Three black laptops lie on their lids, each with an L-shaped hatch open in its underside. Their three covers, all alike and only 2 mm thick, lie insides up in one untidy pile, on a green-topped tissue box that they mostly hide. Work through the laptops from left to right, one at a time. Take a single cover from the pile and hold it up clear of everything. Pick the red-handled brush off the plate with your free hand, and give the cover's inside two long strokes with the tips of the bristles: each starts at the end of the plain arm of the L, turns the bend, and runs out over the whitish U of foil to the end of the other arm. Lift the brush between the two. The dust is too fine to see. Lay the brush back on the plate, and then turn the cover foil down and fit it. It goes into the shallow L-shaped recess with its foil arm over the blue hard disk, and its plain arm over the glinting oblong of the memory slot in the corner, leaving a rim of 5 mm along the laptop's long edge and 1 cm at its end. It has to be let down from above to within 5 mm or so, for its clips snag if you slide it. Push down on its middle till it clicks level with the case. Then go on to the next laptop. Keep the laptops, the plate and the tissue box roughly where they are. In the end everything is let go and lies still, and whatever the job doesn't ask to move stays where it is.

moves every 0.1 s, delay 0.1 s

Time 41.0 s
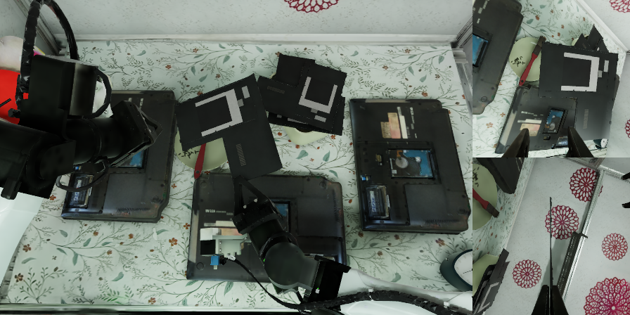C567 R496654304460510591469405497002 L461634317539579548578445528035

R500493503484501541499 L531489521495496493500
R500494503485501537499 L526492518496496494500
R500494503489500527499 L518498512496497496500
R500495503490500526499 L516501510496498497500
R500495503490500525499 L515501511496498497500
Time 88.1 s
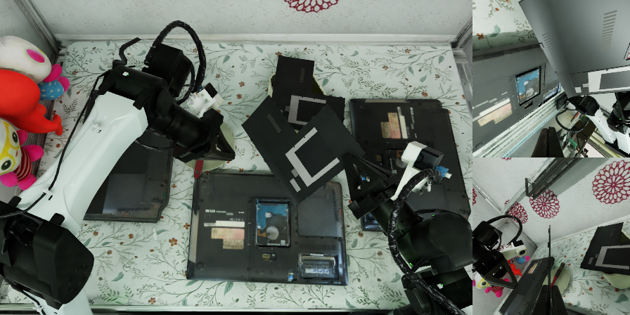C567 R543639311445500583568558545002 L494658316572568485569428503000

L500472496506499495500
L500472496506499495500
L500475496505499496500
L500483497504499497500
L500493499
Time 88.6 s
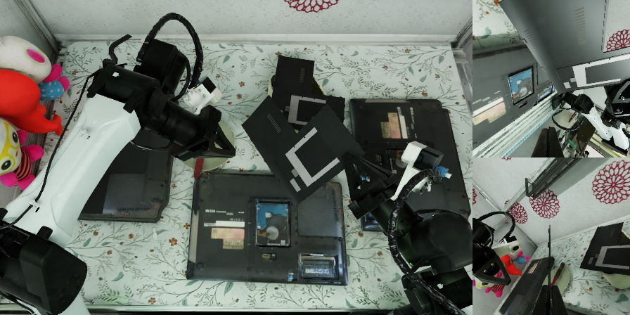C567 R543639311445500583568558545002 L494651316575566488566425500000

hold
L500503501
L500503501
L500503501
L499503501
L499503500
L500502501
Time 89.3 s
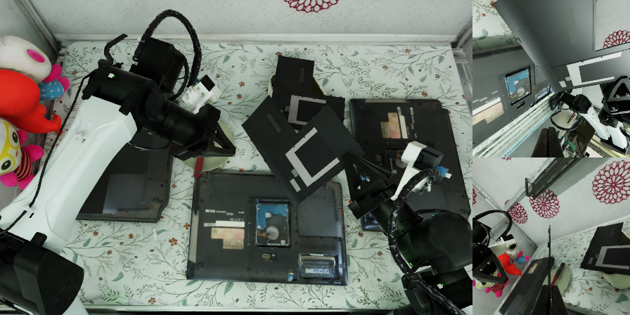C567 R543639311445500583568558545002 L494650316575565489565424500000

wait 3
L495510508504500506500
L491518516509499512500
L486528523514498518500
L483534529517497521500
L482538530518497523500
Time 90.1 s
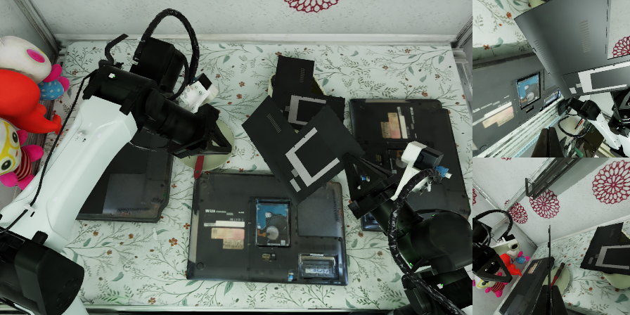C567 R543639311445500583568558545002 L492653319570572495572430497000

L481540530518498524500
L481540531519498525500
L482539531519498525500
L482539531519498525500
L482538532519498525500
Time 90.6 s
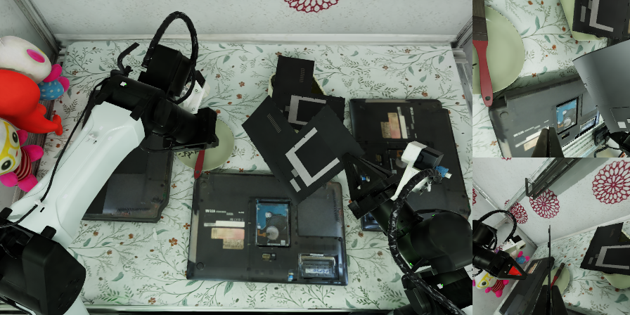C567 R543639311445500583568558545002 L485665328549586513587452489000

L481537533520498525500
L481535533520498525500
L482534533520498524500
L483533533520498524500
L486534530518498521500
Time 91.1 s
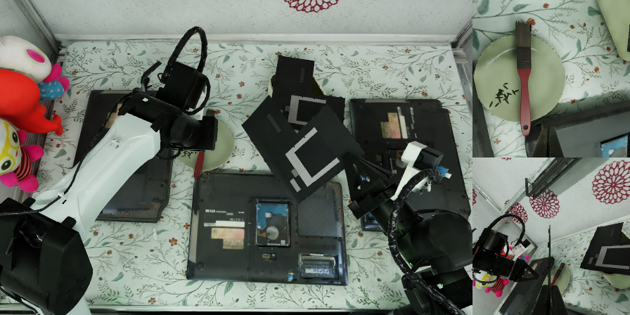C567 R543639311445500583568558545002 L479678336526592530596478485000

L489536527515499518500
L494538522511500513514
L497539518508500509506
L499536513505501506517
L500531510504501505511
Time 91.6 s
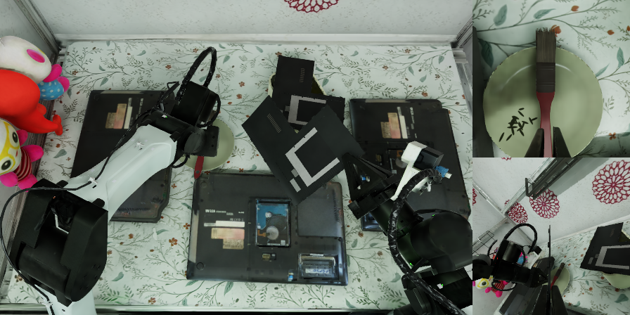C567 R543639311445500583568558545002 L475693342512591539599494485009

L500525508503501505522
L498521506503501505513
L498515504503501505500
L497510503502501505493
L497506503502501505493
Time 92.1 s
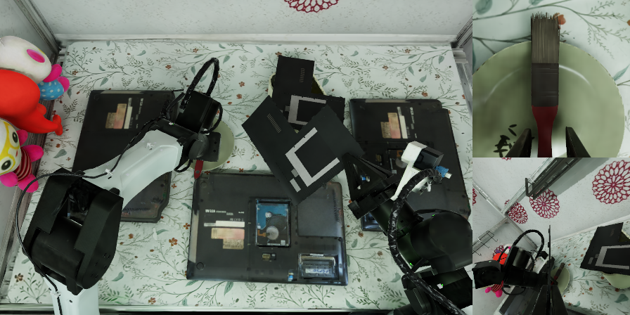C567 R543639311445500583568558545002 L476701343512591540599494485030

L498505503502500505495
L498505503502500505500
L497505503502500505500
L498504502502501504500
L500501502502501502475
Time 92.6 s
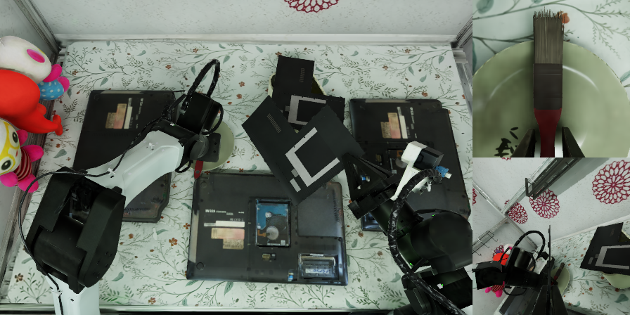C567 R543639311445500583568558545002 L475702344509591540599497485024

L500500501501501501475
L500501500500500500488
L500501499500500500488
L500501499500500500488
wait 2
L500489499
L500477499
L500462495498500498490
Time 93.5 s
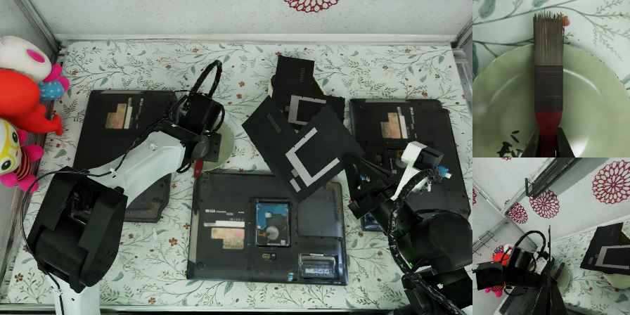C567 R543639311445500583568558545002 L475702344508591542599499484012

L499447491497500495490
L499438481494501489490
L499435471491502483490
L498440462487502479490
L495447456484502477490
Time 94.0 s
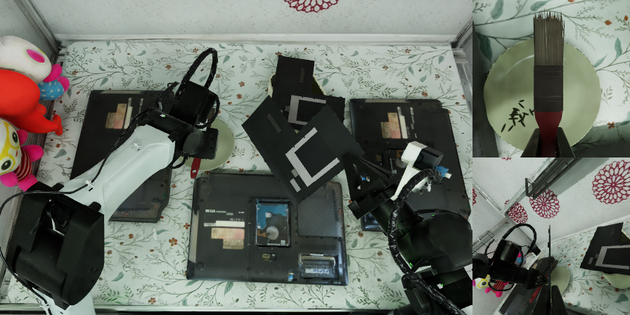C567 R543640311445500583568558545002 L475688339515592535598491482012

L497451453482502475490
L500453450481503475490
L511454454480503474490
L520454459480503474490
L532450469480503473490
